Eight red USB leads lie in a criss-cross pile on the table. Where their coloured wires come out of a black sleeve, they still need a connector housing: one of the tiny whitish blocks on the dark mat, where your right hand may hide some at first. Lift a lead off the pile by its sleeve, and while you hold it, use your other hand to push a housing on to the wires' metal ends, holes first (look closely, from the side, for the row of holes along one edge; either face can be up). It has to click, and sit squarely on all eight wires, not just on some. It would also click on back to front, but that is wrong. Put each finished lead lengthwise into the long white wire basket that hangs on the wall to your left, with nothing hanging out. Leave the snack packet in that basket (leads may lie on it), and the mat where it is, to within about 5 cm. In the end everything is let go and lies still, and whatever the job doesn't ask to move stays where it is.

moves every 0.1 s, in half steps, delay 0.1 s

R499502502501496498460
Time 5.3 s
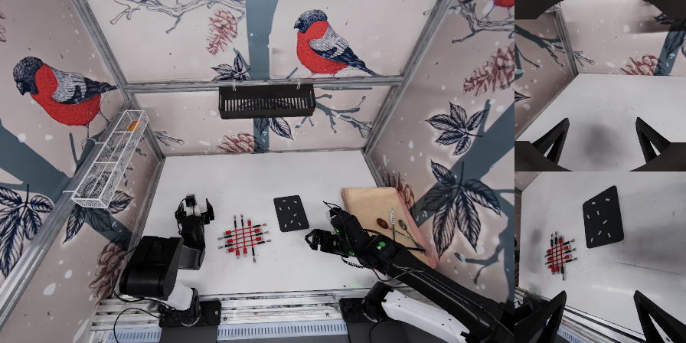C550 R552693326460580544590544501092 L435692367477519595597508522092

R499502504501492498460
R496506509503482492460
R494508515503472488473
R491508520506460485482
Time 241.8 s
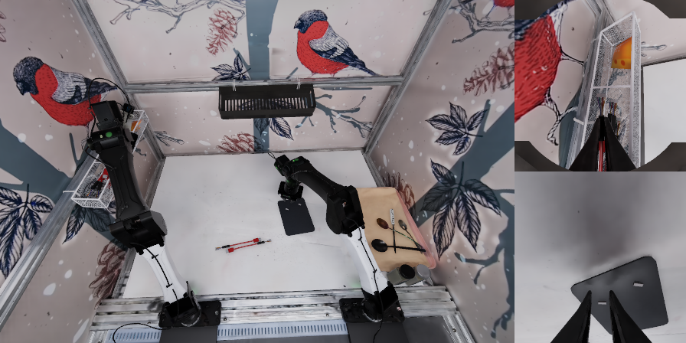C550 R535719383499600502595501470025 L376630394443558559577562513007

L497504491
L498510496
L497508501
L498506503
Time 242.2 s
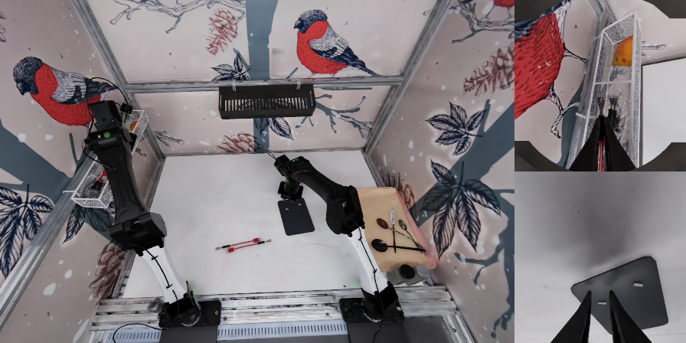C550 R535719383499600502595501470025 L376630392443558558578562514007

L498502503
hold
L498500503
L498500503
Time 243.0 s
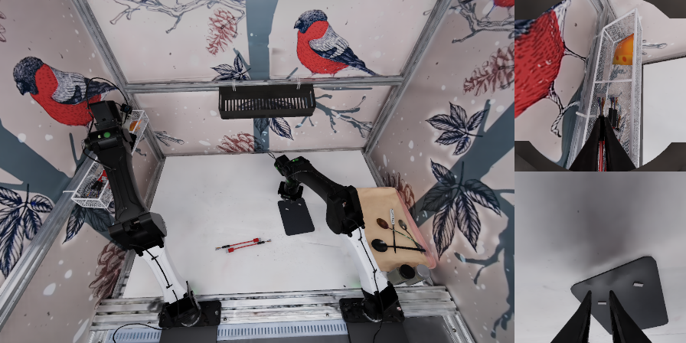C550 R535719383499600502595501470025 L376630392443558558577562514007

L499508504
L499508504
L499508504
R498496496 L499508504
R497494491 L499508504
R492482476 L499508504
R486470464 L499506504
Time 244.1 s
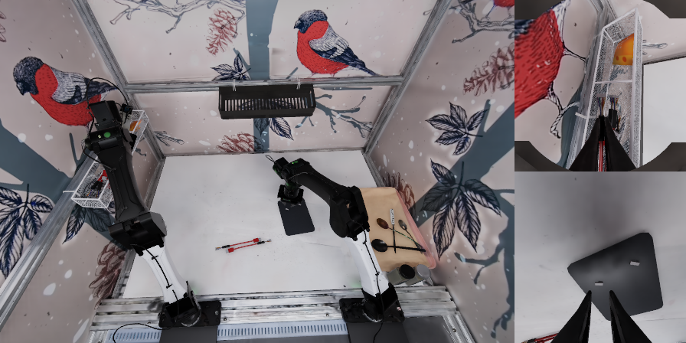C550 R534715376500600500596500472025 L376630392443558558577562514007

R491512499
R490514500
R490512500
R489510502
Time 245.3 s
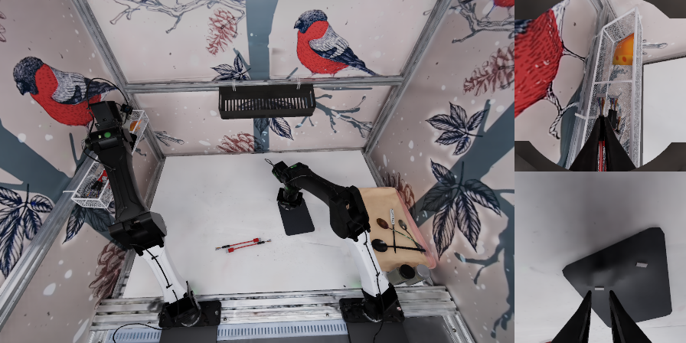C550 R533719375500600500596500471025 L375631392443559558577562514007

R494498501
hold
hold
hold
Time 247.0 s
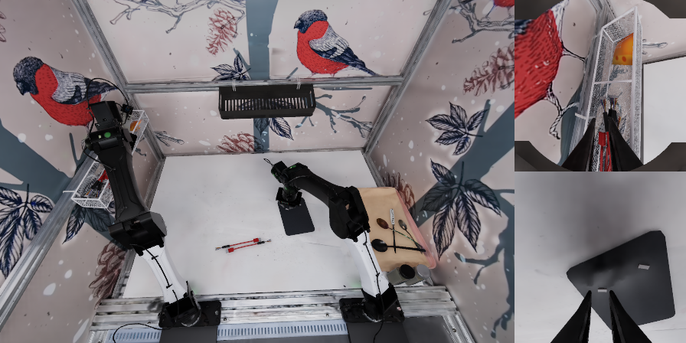C550 R533719376500600503595501470025 L375631392443559558577562513018

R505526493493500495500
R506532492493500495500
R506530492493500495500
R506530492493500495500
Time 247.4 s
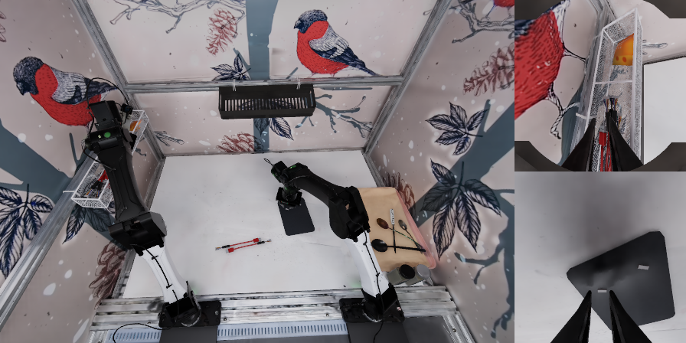C550 R533719376500600503595501470025 L375630392443558558577562513018

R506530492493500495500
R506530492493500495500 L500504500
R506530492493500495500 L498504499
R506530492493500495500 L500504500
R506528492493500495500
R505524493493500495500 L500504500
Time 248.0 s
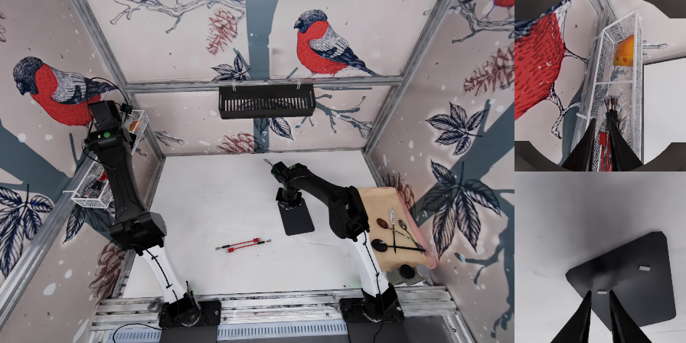C550 R533721376501600502595500470025 L375630392443558558577562514018

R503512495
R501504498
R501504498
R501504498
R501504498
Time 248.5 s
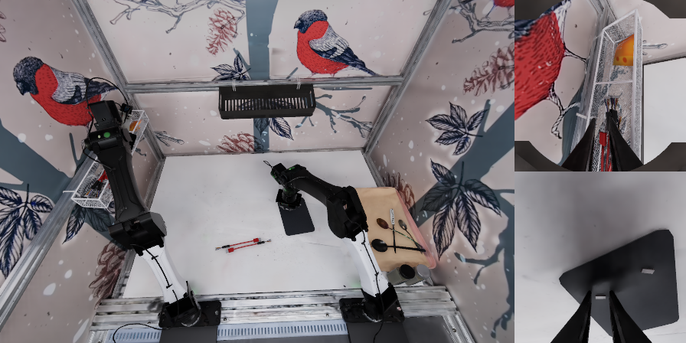C550 R533722375502600501595498470025 L375630392443558558577562514018

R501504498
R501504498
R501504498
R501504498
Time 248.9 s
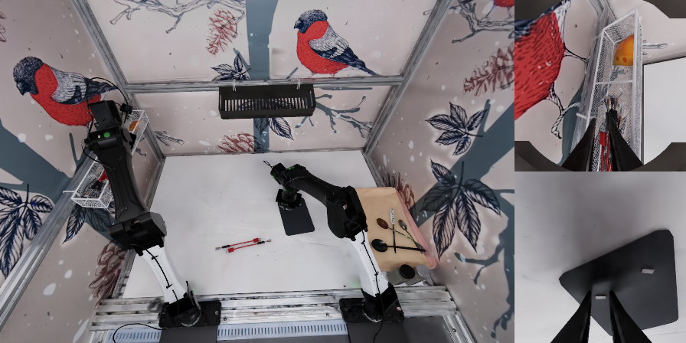C550 R533722375502600501595498470025 L375630392443558558577562514018

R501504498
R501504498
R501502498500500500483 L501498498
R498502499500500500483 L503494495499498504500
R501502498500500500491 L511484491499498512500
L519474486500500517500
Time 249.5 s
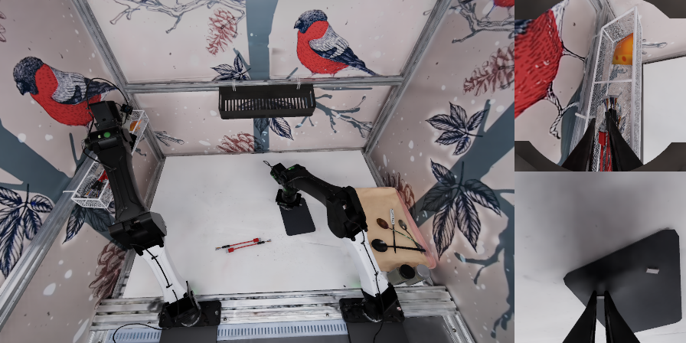C550 R533722376502600501595498470012 L375632392443560557577562512018

R501496498500500500488 L538454480505500528500
R500492500502500501488 L560454476504500534500
R499478502505500503489 L580464482505502532500
R497462505507500505490 L589476490505502528500
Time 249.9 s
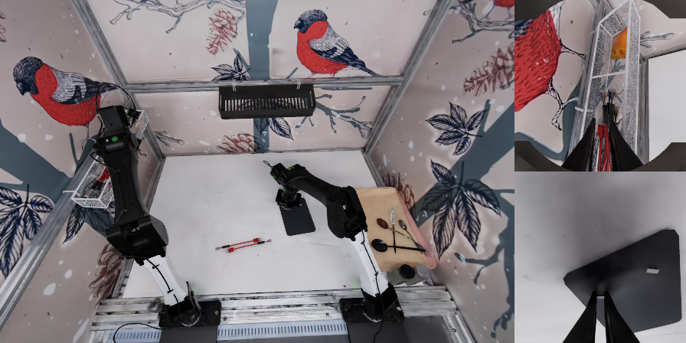C550 R533722376502600501595498470012 L379631389437554555570570511018

R495444507513498506490 L582496490503506517500
R494428508516496508490 L576508484500508507500
R498416503521488512490 L559506467502512501500
R497404501528480516490 L553496454502518497500
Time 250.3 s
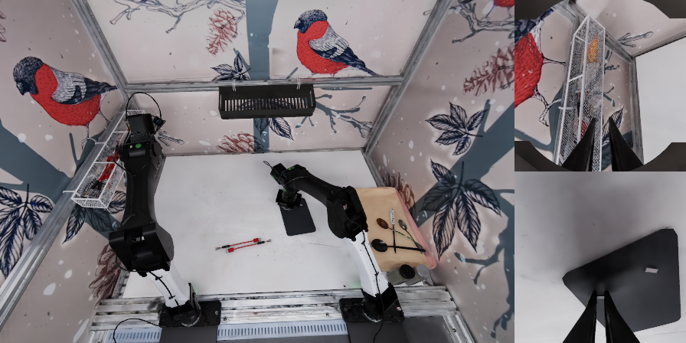C550 R534722375503600501596498471012 L394639389438555556567574501018

R498398496534468521490 L553498447502524494500
R495398497541456525490 L560502451500532490500
R494404498542448526490 L563516453496536488500
R492412497542444526490 L564528456493538486500
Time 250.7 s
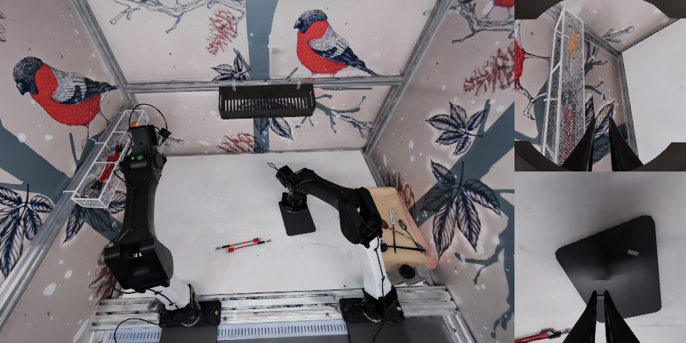C550 R537717368499600506599502483012 L400644380447561559570570491018

R488416499543442529490 L566534456491538484500
R489418498542442531490 L566538453491538484500
R489416495542440531490 L564538449489538485500
R489414498544440532490 L563540446489538485500
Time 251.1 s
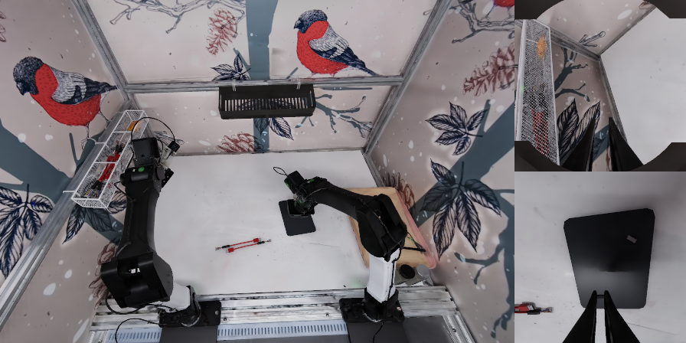C550 R541713362490599514599509509012 L409653374463570562573562473018

R489414495544440532490 L562538448489538485500
R488414492544440532490 L563542446487540484500
R488416489543438529490 L563544446487540484500
R489416488543438529490 L564546445485540483500
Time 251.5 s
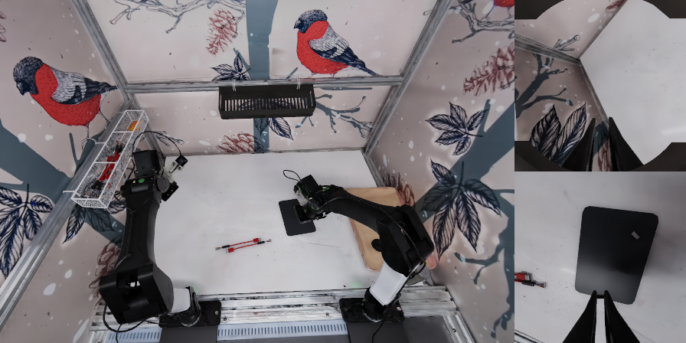C550 R544709356477595520593515534012 L417662366480578560572553455018

R489418485543438529490 L567546444485540483500
R490420483543438529490 L567546444486540481500
R491420482543436529490 L568546442486540481496
R490420479543436529490 L567548441486540481500
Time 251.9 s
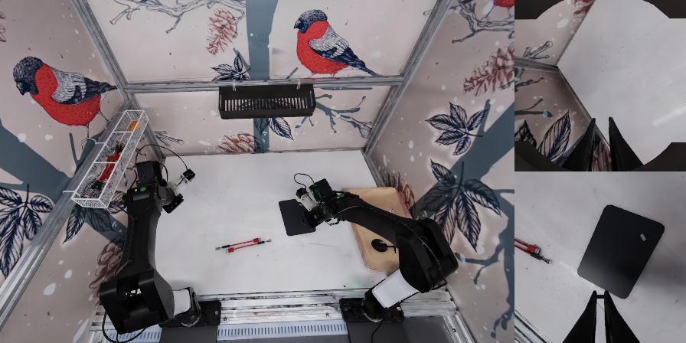C550 R547705351465591522580517558012 L425671359497584553567541438018

R491420474543434529490 L567546441486540481500
R491422470543434529490 L567546441486540481500
R491422467543434529490 L567546441486540481500
R493424464540434530490 L568548440486540481500
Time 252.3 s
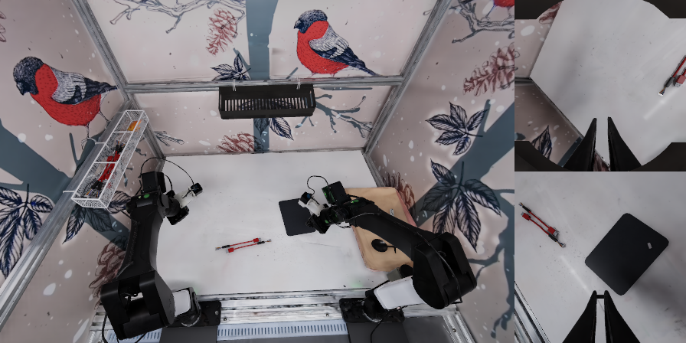C550 R549701346452585521561515578012 L433681351513589544558529424015

R493428461539438529490 L568548440485540480500
R493432461535442526490 L570546439485540480500
R490440464532452524490 L570546439485540480500
R488444472527460521490 L573550439483540479500
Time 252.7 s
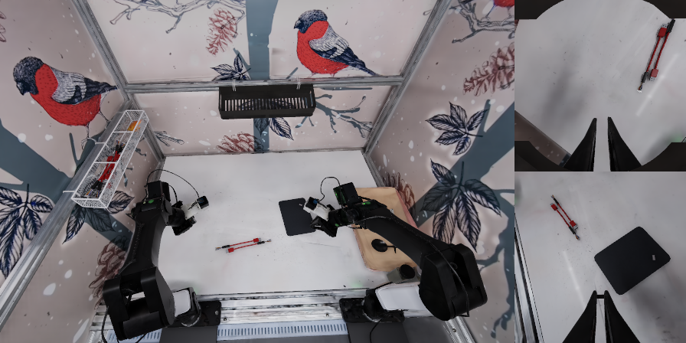C550 R551696342441579517539510591012 L440690343526591533547517413015

R486450481524472519490 L573554439481542478500
R485452487520480516490 L569552441481540478500
R485454494518486517490 L554536452486530481500
R486454495516490516490 L550530462490524483500
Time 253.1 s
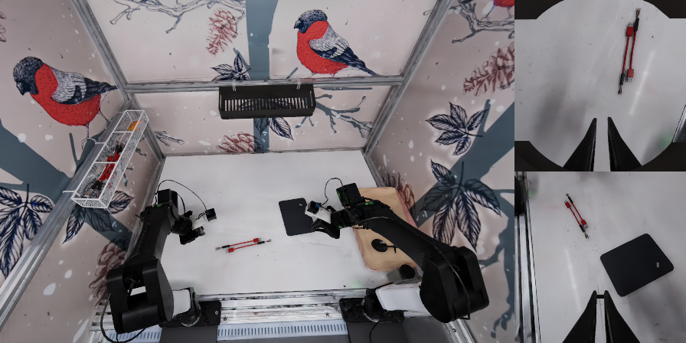C550 R551695339438577513529507595012 L448699335538591518532506405015

R487454498516492516490 L547526469493520486500
R487454498516492516490 L546530471493520486500
R488460499514494515490 L537520477493514488500
R490472500509496511490 L532516485497510491500
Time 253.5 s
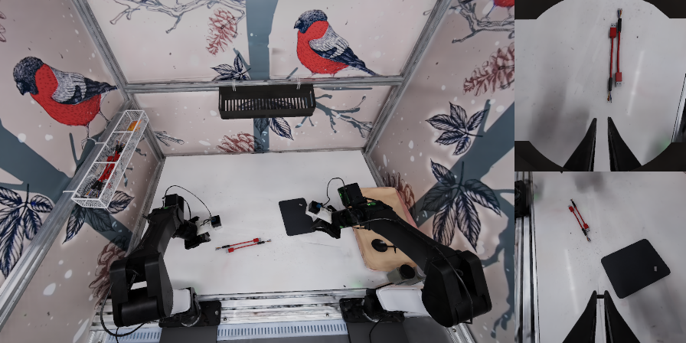C550 R550692339435574515526504596012 L453704332543590511524501403015

R494488501505498506490 L530512489498508492500
R498498503 L531516487498508492500
L528514488496506492500
L527512489496504492500
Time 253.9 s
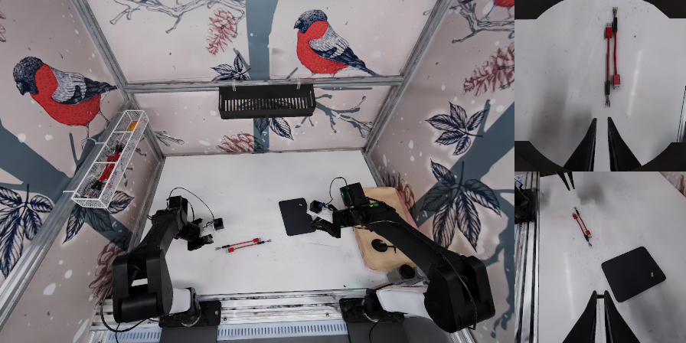C550 R549690339432571516525502597012 L455707332544589510521501402015

L522508489496502492500
L523508487496502492500
L523510487496502492500
L523506487496502492500
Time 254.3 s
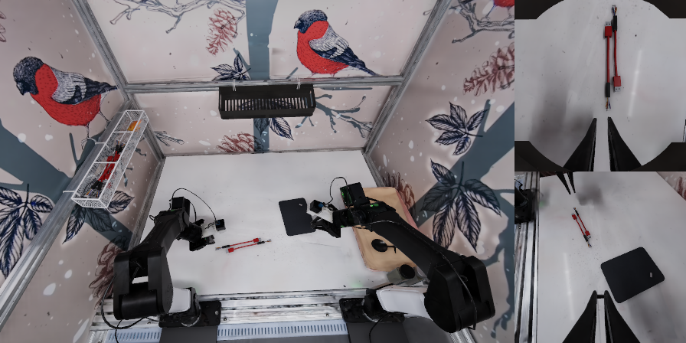C550 R549690339431571516525502597012 L456709332544589510520501402015

L519504486496502492500
L518498488496500492500
L517498485496502492500
L517498485496502492500
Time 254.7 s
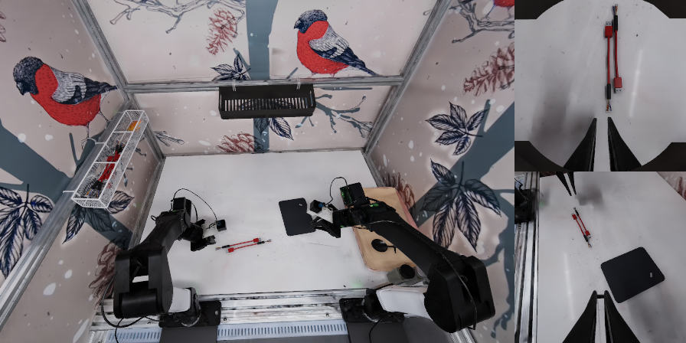C550 R549690339431571516525502597012 L456710332544589511520502402015

L517498482493502493500
L515498486495502494500
L511496488496500495500
L506498492
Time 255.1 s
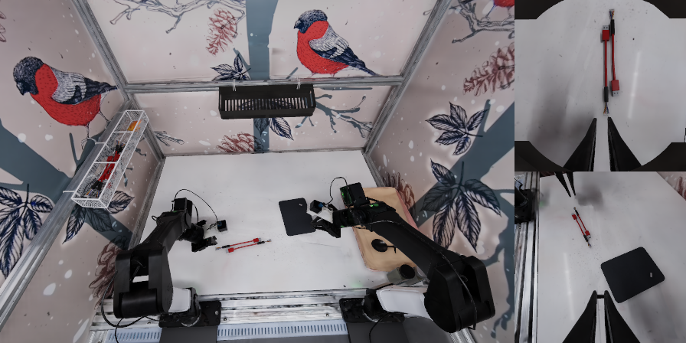C550 R549690339431571516525502597011 L458710331547588509519500402015

L503498492
hold
hold
hold
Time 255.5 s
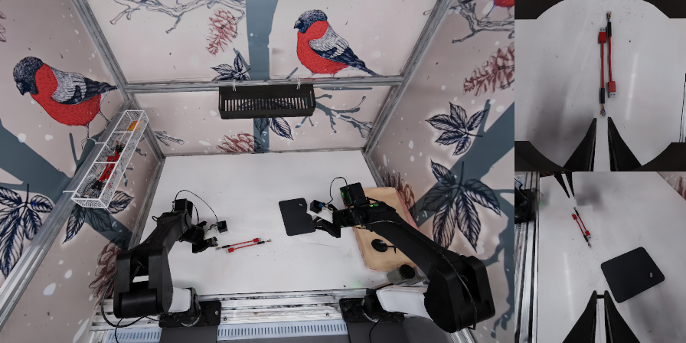C550 R549690339431571516525502597011 L459710330548588508519498402015

hold
hold
hold
hold
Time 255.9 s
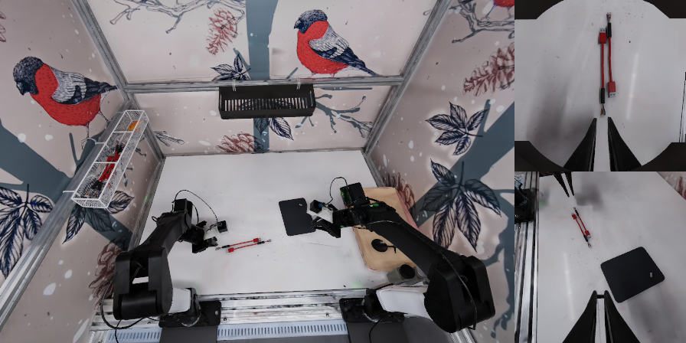C550 R549690339432571516525502597011 L459710330548588508519499402015

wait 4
L505508506502500501500
L515518510506500502500
L524530519511500502500
L526536525513498502500
L521532533515496503500
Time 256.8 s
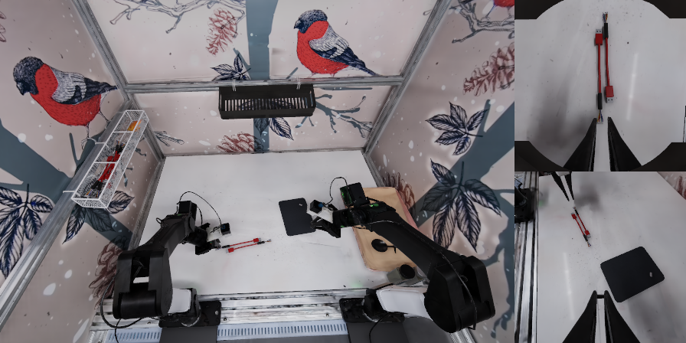C550 R550690339432571516525502597011 L462713329548587508517499402015

L513530531511494502500
L505530528505494503500
L501528520502494504500
L498526513499496504500
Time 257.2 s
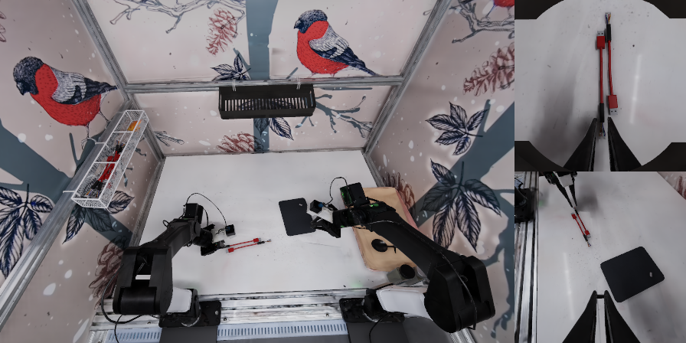C550 R550690339432571516525502597012 L465717331549587511518502402015

L494526508497496505500
L492526504494498505500
L492524502494498505500
L492522502494498505500
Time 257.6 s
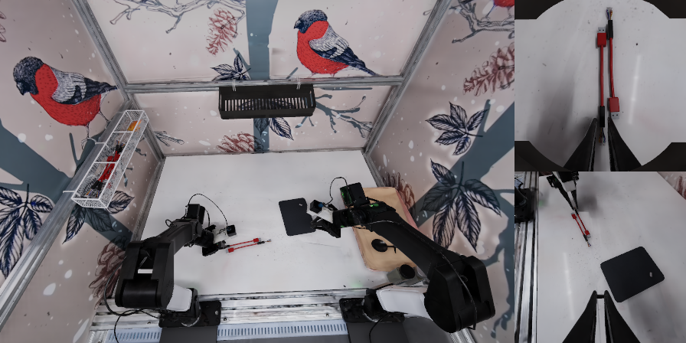C550 R550690339432571516525502597012 L466719331549587509519500402015

L492522502494498505500
L492520502495498504500
L492516504
L491512506
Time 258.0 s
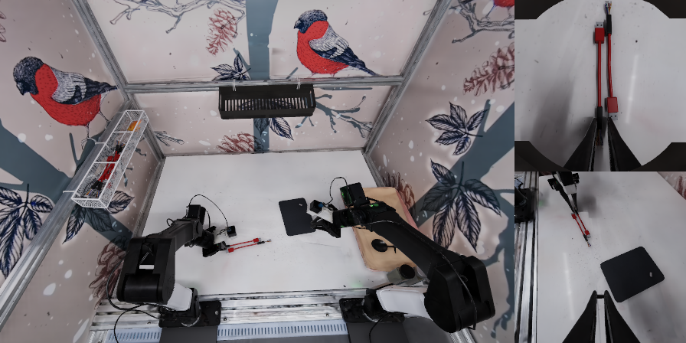C550 R550690339432571516525502597012 L466721330549587507519497402015

L493512507
L491512506
L491512506
L492510504
L494506505
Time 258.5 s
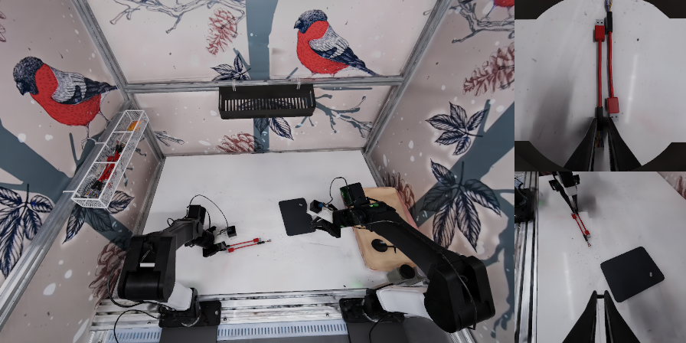C550 R550690339432571516525502597012 L466722330548587506519496402015

L497502505
hold
hold
hold
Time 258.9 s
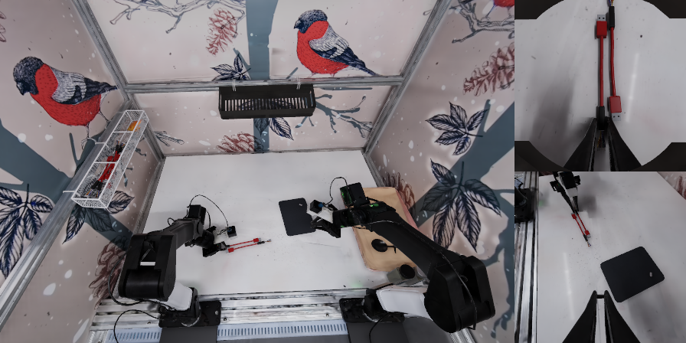C550 R550690339432571516525502597012 L465722331547588506519497402015

hold
L499498502502500501484
L499498502502500501484
L500498500500500500493
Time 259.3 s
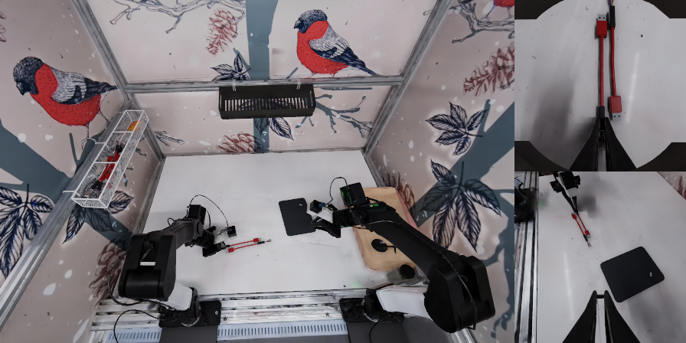C550 R550690339432571516525502597012 L465722331547588507519497402007

L500498500500500500494
L500498500500500500493
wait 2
L501494503
L501490503
L501476503
L499464504
L504444505501498498494
L508434506499498494494
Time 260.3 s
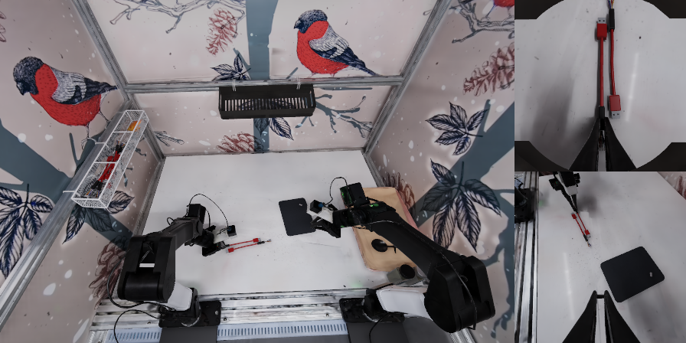C550 R550690339432571516525502597012 L465720331547588507520497402007

R498498499502498501490 L517434504492492487494
R497498501506496502490 L526440501484486482493
R493496500515490506490 L542448499474478470494
R488492499528484509490 L552452502471474461494
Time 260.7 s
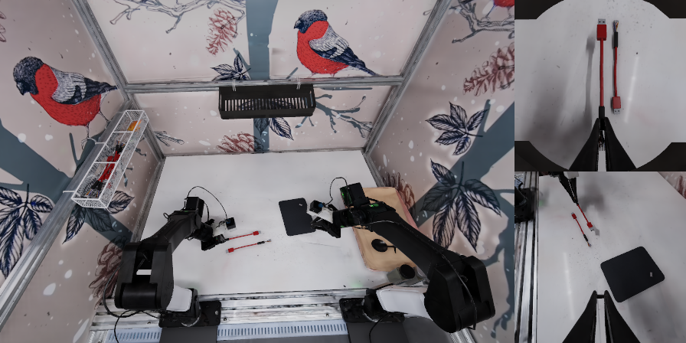C550 R550690339432571516524501597012 L466712334548587507524495403007

R484484502540478513490 L560456504469472457494
R477474506548474518490 L566460506467470453494
R473470508554470520490 L566458509467470453494
R472468510556470521490 L566454513468468451494
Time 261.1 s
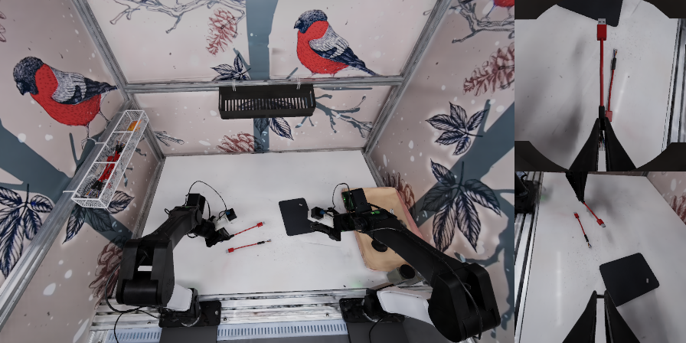C550 R549691338428566520517488598012 L472707334561579504536477409007

R472466510557468522490 L565452518469468453494
R472464510557468522490 L566450523472468452494
R472462510559466523490 L566450523472468452494
R471462507560466522490 L565452522471468451494
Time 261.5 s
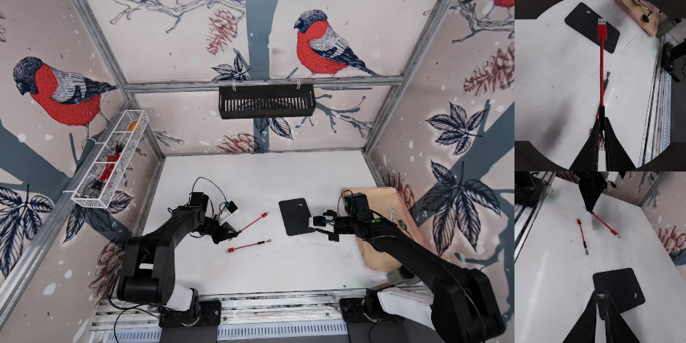C550 R546690338420555525506467594012 L480702337573568505544457421007

R471460507560466522490 L563456518471470451494
R471460504560466522490 L559454516471470451494
R473460504560468522490 L560448519473470450493
R474466502560468522490 L559442523476470450493
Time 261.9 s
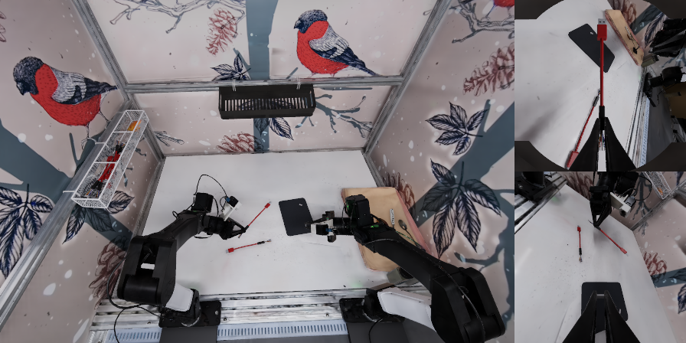C550 R543687338413542525497445583012 L488699339584554509547437438007

R474468502559468521490 L560436526478470451494
R474468502559466521490 L557434529481472450494
R476466500559466521490 L557430529482472452493
R477466499560466522490 L555428530484470453493
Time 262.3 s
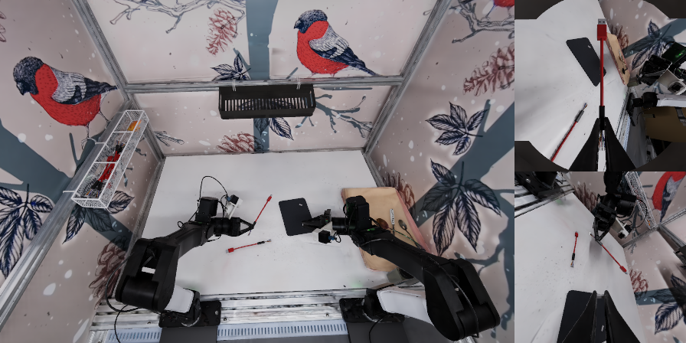C550 R540685338407529521492426567012 L495696341590540516543420458007

R477468494560468522490 L553428532484470453493
R479468495561468520490 L548432535483466454493
R480468494561468520490 L547436537483464454493
R478466493561468520490 L546436536482462456493
